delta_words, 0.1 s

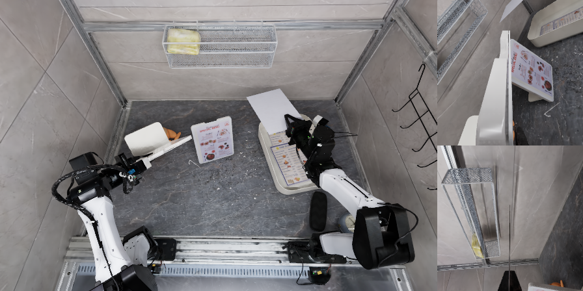R 241 662 524, -33 9 94, 3 100 -9, 0. L -233 635 347, 70 26 67, 41 62 -67, 14. Camera 932, -2 85 52, 100 2 0

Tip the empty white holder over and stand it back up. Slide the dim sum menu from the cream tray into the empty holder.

R left 8 up 22 near 34 ccw 2 tipleft 1 close 1 L left 1 up 29 away 18 tipaway 13 cw 2 tipleft 4 close 14
